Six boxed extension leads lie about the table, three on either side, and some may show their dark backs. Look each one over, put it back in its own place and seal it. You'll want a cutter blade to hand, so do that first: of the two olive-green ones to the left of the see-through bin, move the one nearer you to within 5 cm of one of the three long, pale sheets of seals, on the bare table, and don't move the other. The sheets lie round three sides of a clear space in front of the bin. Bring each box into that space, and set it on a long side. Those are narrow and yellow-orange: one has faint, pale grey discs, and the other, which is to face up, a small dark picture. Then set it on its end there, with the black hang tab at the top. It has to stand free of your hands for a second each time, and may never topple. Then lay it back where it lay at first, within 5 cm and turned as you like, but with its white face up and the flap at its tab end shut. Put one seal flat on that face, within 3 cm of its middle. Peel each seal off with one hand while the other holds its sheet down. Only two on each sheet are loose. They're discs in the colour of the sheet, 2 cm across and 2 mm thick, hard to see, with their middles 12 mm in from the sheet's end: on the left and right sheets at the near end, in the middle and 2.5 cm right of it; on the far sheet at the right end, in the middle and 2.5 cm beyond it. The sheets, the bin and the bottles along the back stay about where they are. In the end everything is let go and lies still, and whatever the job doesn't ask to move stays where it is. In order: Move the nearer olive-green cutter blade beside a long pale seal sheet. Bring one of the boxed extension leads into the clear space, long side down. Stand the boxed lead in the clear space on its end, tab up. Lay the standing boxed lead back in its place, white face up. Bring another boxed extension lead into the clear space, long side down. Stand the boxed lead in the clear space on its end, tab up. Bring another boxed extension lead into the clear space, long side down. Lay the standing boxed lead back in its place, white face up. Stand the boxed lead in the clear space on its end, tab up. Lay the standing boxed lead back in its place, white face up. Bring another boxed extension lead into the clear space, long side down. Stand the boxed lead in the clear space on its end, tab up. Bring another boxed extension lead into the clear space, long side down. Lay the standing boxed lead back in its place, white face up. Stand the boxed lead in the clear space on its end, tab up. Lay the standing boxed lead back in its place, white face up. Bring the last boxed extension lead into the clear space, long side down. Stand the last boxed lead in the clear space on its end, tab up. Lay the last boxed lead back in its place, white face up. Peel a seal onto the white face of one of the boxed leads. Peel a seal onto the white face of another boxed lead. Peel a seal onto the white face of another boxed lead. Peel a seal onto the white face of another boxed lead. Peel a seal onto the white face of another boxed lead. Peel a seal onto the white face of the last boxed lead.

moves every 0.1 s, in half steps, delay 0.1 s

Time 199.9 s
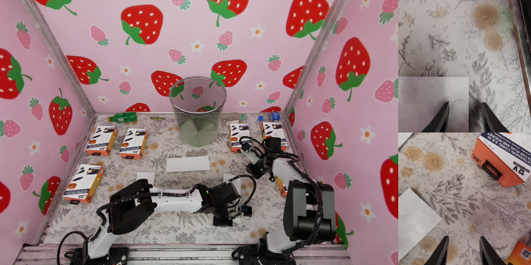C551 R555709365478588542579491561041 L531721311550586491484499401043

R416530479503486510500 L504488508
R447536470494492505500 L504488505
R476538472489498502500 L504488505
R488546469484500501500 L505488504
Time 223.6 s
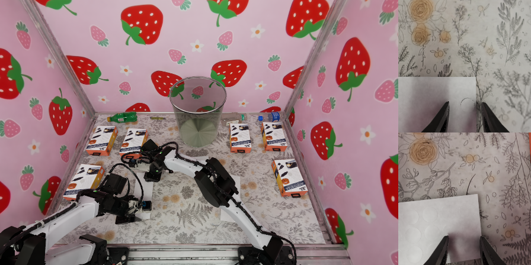C551 R438722362451587505509499600041 L437719317544590506502506400042

R505510496 L500498503
R505510496
R505510496
R507510498
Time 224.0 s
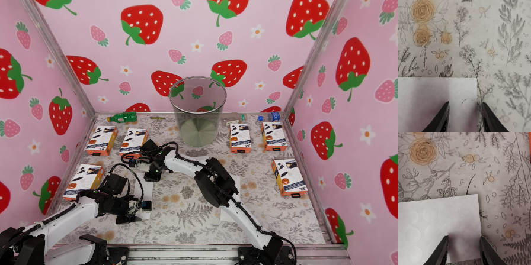C551 R438722362451587505509499600041 L437719318544590507502507400042

R506510499
R506510499 L498504496496500502500
R505510496 L496508495493500502500
R505510496 L494518488486500505500
R504508498 L493528482482500507500
R506510499 L493526482482502507500
R506510499 L494522485485500506500
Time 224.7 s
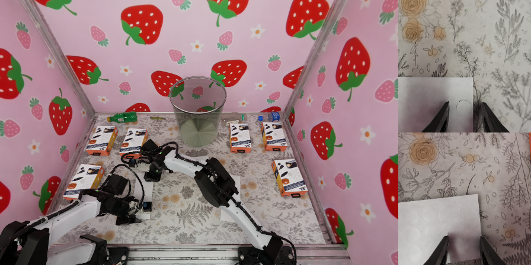C551 R438722362451587505509499600041 L436721316542591502502501400042

R507510498 L496514489489500504500
R506510499 L494514488489500504500
R506510499 L492516487489500504471
R506510499 L492516487489500504471
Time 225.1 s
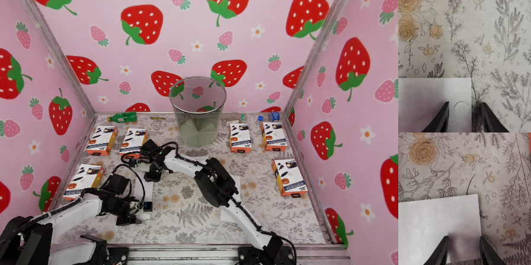C551 R438722362451587505509499600041 L437722316543590501502500400036

R506510499 L490518480485500506484
R506508499 L487518478486500509495
R506510499 L486516479488500509495
R506508499 L486512482491500508500
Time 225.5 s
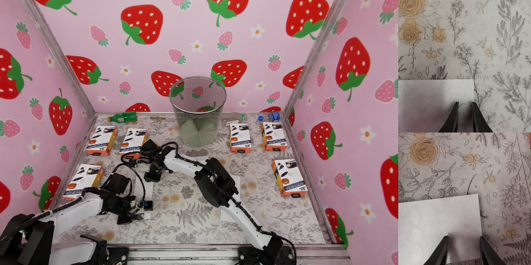C551 R438722362451587505509499600041 L437722317544590500502500400018

R506510499 L488506486495500506506
R506510499 L490502490498500506500
R506510499 L491494496505500504500
R506510499 L492486501509500502500
R506510499 L492472507514500501500
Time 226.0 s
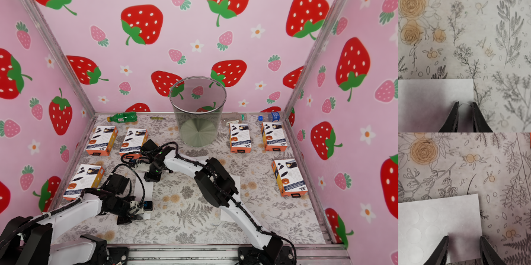C551 R438722362451587505509499600041 L437721317544590502502502400019

R506510499 L493464510518502499500
R506510499 L474458521513494502500
R506510499 L459454532509488504500
R506510499 L427446568500472507500
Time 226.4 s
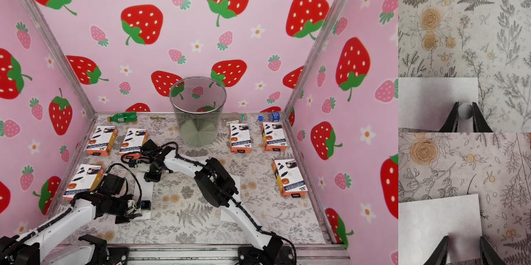C551 R438722362451587505509499600041 L436716319546588511504510401019

R506510499 L406436595497460508500
R506510499 L390438617495452506500
R506510499 L383448620491452506500
R506510499 L386462622488454503500
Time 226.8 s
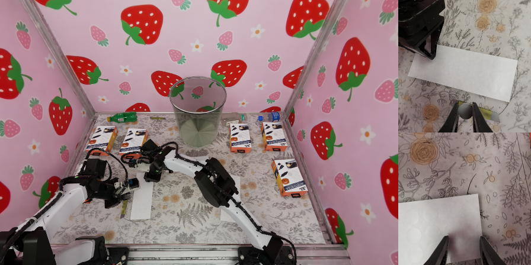C551 R438722362451587505509499600041 L422706335540589522529511405019

R506508499 L390468627486456502500
R506510499 L399476632487456500500
R506510499 L403482632486456499500
R500500503500500500500 L405486634487454498500
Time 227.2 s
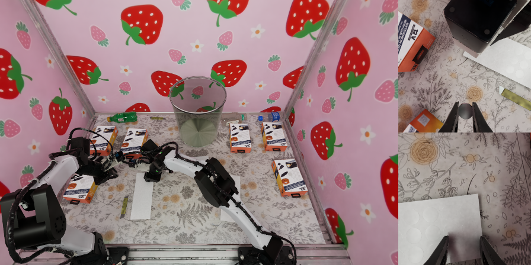C551 R438722362451587505509499600041 L406701358535590527550506414019

R496490505500500503500 L405488634487454498500
R484468511504498511500 L403490632487452498500
R471446518510498517500 L400490633488452499500
R463426522514498525500 L399496632490452500500
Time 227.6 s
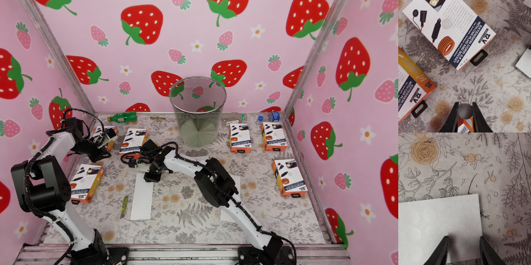C551 R438722362451587504509500600041 L392699382531590532567503426019

R457406528516498529500 L397504628493452500500
R457400530517498530500 L405514616496456499500
R458394533519498532500 L411520606497460500500
R458394533519498532500 L430528577497470500500
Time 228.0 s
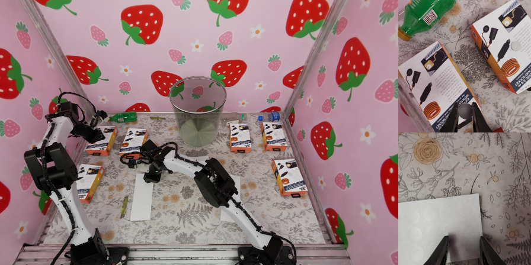C551 R438722361451587504508500600041 L379698406524589539581503441019

R458394533519498532500 L444530555498478503500
R458394533519498532500 L462540521492486501500
R458396533519498532500 L471544506490490500500
R459396534519498532500 L475542496490492500500
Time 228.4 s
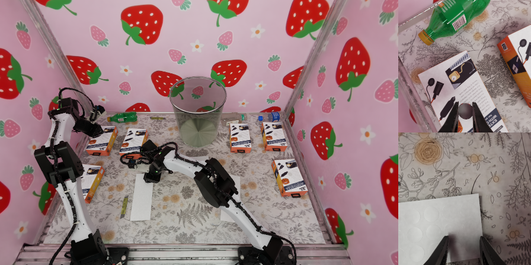C551 R438722361451587503508501600041 L373702415522589541586503449019

R459396534520500530500 L476536495492494501500
R462402537520500527500 L475524496493494502500
R466418535518500523500 L475520496495496504500
R477448528512500517500 L475516496495496504500
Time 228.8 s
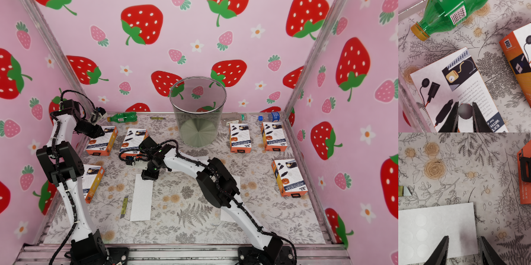C551 R435714362445583506507498600041 L373705415522589539586500449019

R491486518507502508500 L476512499496496505500
R501512508 L476512499496496505500
R504516505 L476512499496496505500
R506520502 L478514496498496503500
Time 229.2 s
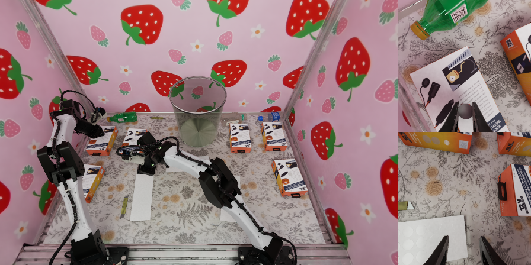C551 R431707364439578510507493600041 L373706415522590538586500450019

R507520500 L485510496
R507520498 L494504498
R506518499
R504514498 L504502501
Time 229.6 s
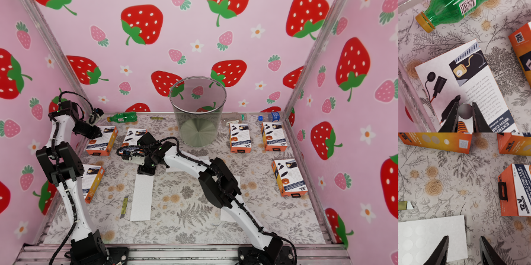C551 R431708364439579509507493600041 L370707415520590538587501451019

R503510502 L504502501
R502510501 L504502501
R502510501 L504502501
R503510500 L503500502
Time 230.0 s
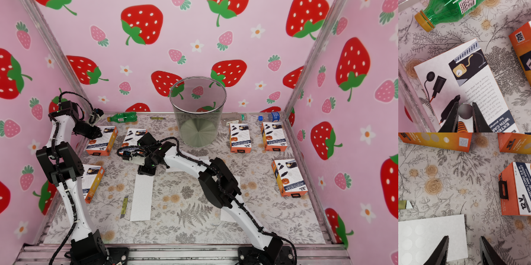C551 R432708364439579510507493600041 L370707414520591537587501452019

R503510500 L503498502
R501510498 L503498502
R501508498 L503498502
R501508498 L502496501
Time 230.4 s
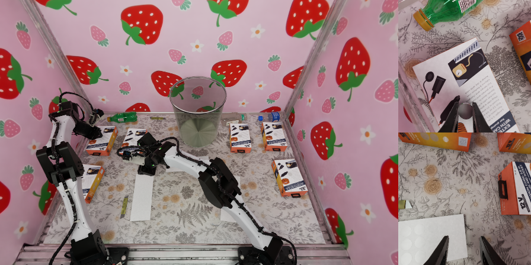C551 R432708364440579510507493599041 L370708414520591537587501452019

R501508498 L500494500
R501508498 L500494500
R501508498 L500496500
R501506498 L502496501
R501502498 L502494501
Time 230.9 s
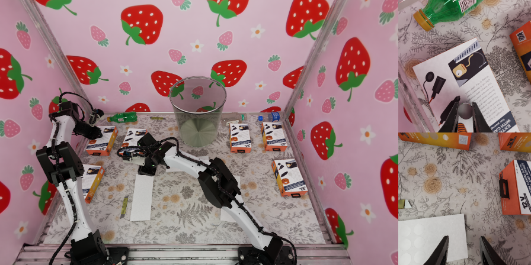C551 R432709364440579510507493600041 L370708415520590538587501452019

L500496500
L500496500
R509490494502500501540 L500498500
R517482488502500504540 L503502500498500499500
R534456478507500508536 L501512498
